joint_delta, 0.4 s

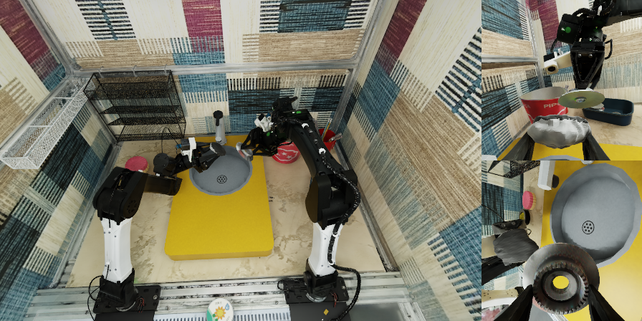R joints 11 109 111 -65 -41 18, 413 -114 247, 19 71 -68, 11 -71 -70, 54. L joints -19 124 66 87 56 -14, 427 11 237, 20 -94 26, -95 -25 -16, 46. Camera -147 -75 853, 64 -1 -77, -4 -100 -2

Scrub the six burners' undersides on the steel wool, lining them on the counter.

R570575627529513596474 L500500500500500500495
